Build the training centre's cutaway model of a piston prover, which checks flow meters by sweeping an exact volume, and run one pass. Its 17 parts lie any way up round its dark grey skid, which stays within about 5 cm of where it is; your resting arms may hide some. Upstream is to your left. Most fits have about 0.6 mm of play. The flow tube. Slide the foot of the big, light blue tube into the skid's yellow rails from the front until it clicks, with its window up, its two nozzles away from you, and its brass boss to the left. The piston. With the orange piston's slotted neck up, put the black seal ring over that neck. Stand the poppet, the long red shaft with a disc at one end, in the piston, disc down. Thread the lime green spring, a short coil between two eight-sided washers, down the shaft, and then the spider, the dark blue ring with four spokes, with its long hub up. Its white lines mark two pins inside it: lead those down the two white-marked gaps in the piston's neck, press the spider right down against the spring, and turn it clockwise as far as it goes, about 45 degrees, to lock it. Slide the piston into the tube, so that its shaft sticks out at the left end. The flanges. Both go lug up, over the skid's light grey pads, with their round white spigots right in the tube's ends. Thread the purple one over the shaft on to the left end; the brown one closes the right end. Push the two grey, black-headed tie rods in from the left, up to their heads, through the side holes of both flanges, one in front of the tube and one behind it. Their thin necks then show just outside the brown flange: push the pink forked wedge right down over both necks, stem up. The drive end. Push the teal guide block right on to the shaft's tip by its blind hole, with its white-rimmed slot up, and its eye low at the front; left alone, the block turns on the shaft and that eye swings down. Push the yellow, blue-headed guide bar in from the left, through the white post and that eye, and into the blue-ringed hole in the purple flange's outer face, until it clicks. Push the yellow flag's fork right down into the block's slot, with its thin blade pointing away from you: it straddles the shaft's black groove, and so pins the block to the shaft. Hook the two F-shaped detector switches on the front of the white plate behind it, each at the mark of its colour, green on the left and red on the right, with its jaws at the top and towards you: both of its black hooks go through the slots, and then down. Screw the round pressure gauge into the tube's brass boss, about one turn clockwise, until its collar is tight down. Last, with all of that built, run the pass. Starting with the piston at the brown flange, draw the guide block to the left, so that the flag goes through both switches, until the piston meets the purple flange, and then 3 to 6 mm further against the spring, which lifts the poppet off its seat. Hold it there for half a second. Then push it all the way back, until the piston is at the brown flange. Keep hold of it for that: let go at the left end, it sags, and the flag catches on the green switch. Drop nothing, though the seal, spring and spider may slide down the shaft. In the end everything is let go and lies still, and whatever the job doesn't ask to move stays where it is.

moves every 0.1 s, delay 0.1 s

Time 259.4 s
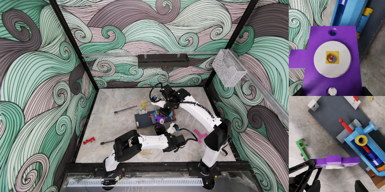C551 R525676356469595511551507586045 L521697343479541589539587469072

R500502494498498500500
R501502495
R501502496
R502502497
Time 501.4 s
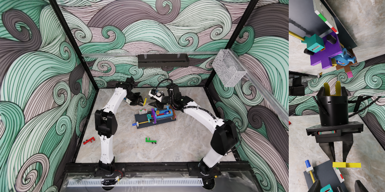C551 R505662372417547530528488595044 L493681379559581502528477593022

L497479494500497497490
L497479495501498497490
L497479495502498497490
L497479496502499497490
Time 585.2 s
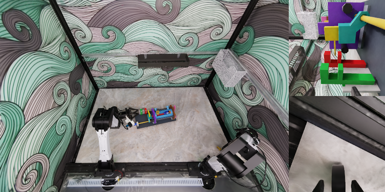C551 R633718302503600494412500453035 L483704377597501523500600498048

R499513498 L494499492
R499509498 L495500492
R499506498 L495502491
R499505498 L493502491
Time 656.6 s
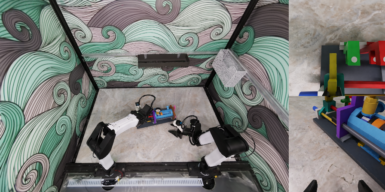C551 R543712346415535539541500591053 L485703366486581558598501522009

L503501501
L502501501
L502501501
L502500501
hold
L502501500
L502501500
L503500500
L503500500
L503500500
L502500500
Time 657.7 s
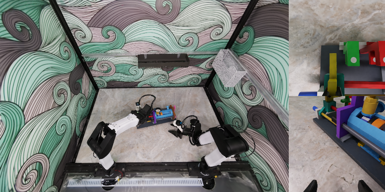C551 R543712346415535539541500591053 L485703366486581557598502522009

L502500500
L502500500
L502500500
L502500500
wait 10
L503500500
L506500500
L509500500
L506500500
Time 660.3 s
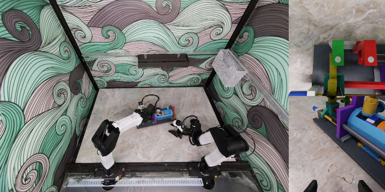C551 R543712346415535539541500591053 L490703367485581556597503522009

L512499503
L513499503
L512498502
L512498502
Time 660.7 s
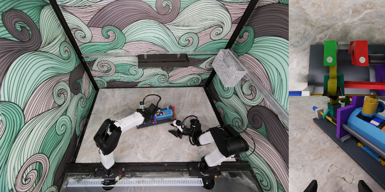C551 R543712346415535539541500591053 L492703367485581556597503522009

L513499502
L513499503
L512498503
L512499502
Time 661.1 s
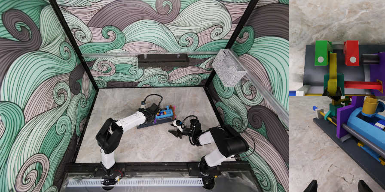C551 R543712346415535539541500591053 L495703368485581557597503522009

L513499502
L512499502
L513499502
L513499502
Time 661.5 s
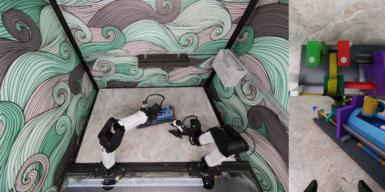C551 R543712346415535539541500591053 L497703368485581557597503522009

L512499502
L513499502
L512499502
L512499502
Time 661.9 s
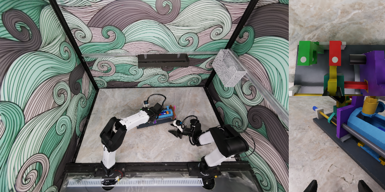C551 R543712346415535539541500591053 L500703369485581557597503522009

L512499502
L512499502
L512499502
L512499502
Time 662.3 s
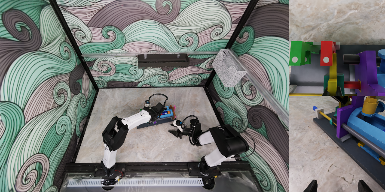C551 R543712346415535539541500591053 L503703370485581557597503522009

L512499502
L512499502
L509499501
L506499501
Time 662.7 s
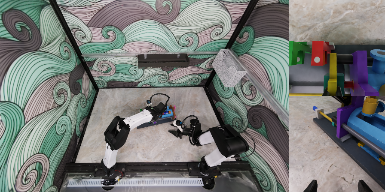C551 R543712346415535539541500591053 L505703370485581557597503522009

L504499500
L504499500
L504499500
L504499500
L504499501
L503499501
L503499501
L503499501
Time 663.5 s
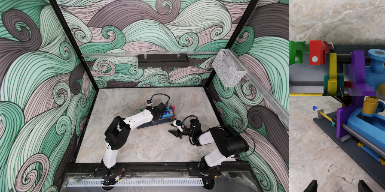C551 R543712346415535539541500591053 L506703370485581557597503522009

L503499501
L503499501
L503499501
L503499501
L502499501
L502500501
L502499501
L502499501
L502499501
L502499501
L502499501
L502500501
L502499501
L502499501
L502499500
L500500501
L498501502
L498501502500500499514
L498501502500500499512
L497501501500500499509
L494502499
L494502499
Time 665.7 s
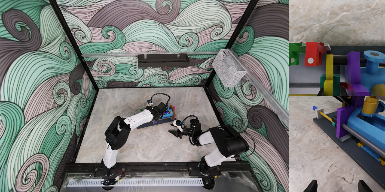C551 R543712346415535539541500591053 L507703371486580558598500522020

L494502499
L495502498
L496501497
L497500497
L497499498
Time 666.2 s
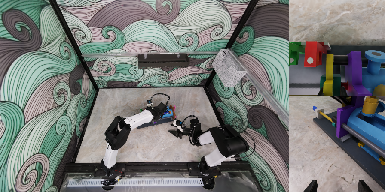C551 R543712346415535539541500591053 L507704371487581558598500522020

L497498498
L497498498
L497498498
L497498498
L497498499
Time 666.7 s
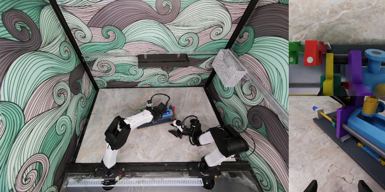C551 R543712346415535539541500591053 L507704370487581557598500521020

L497499499
L497499499
L497499499
L497499499
L497499500
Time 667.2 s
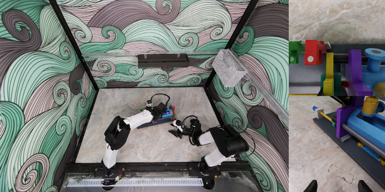C551 R543712346415535539541500591053 L507703370487581557598501521020

L498499500
hold
hold
L502490494
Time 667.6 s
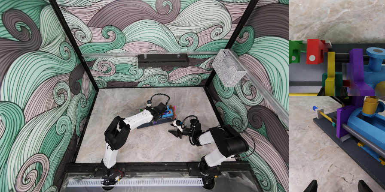C551 R543712346415535539541500591053 L506703370487581557598501521020

L504481486501500500500
L506472481
L508466480
L496469478
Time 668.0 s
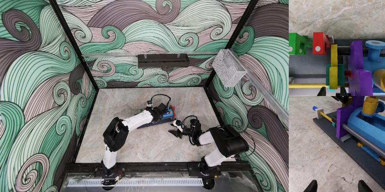C551 R543712346415535539541500591053 L507699366487582556598502520020

L480476475
L478487480
L473493481500498503540
L471498482500498503540
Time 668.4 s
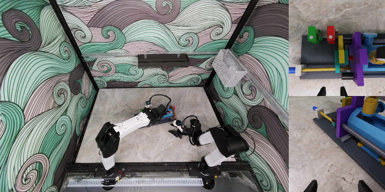C551 R543712346415535539541500591053 L503690358489581558598499520030

L471501483499498503521
L468499484
L468500487
L466504488
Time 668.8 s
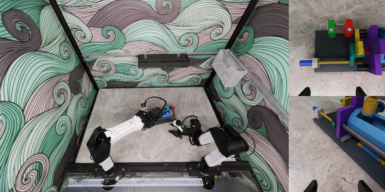C551 R543712346415535539541500591053 L494689351487581557598501520060

L479503494
L485502497
L488504498
L486505497
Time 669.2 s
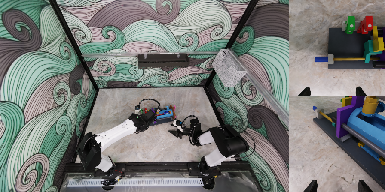C551 R543712346415535539541500591053 L486689348486581557598501522060

L488503498
L492503499
L494504499
L495504499
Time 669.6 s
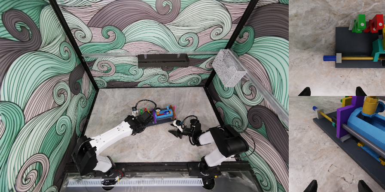C551 R543712346415535539541500591053 L481689346486581557598502522060

L495504499
L494504499
L496504500
L499504502
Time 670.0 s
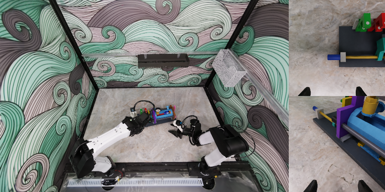C551 R543712346415535539541500591053 L478689344486581557598502522060

L502504503
L502505503
L503505502
L503505502
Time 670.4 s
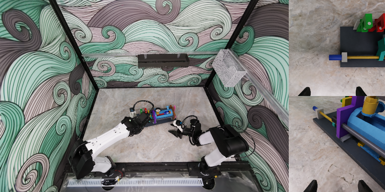C551 R543712346415535539541500591053 L478688345486581557598502522060

L503505502
L502504501
L501504501
L501504500
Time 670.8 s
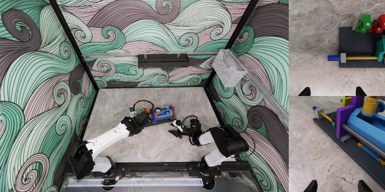C551 R543712346415535539541500591053 L478689345487581558598501522060

L500503500
hold
hold
hold
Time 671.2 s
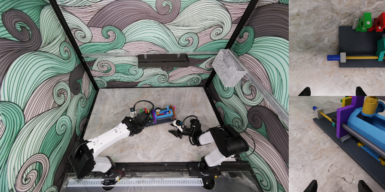C551 R543712346415535539541500591053 L478690345486581557598501521060

hold
hold
hold
hold
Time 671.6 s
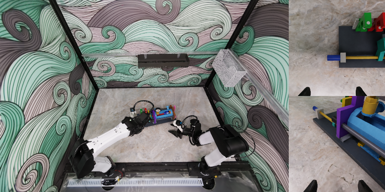C551 R543712346415535539541500591053 L478690345486581557598501521060

hold
hold
hold
hold
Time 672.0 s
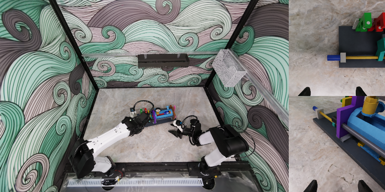C551 R543712346415535539541500591053 L478690345486581557598501521060

hold
hold
hold
hold
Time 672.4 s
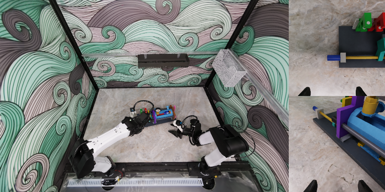C551 R543712346415535539541500591053 L478690345486581557598501521060

done
